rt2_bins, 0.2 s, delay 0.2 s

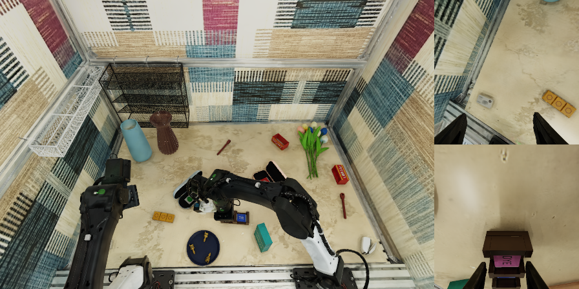R 219 16 38, 0 -19 -98, 100 -9 1, 44. L 205 383 207, 35 42 -84, 40 -87 -28, 71. Camera -108 54 875, 63 0 -77, -1 -100 -1

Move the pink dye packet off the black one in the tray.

0 128 128 126 128 129 128 134 128 128 128 128 128 128 57
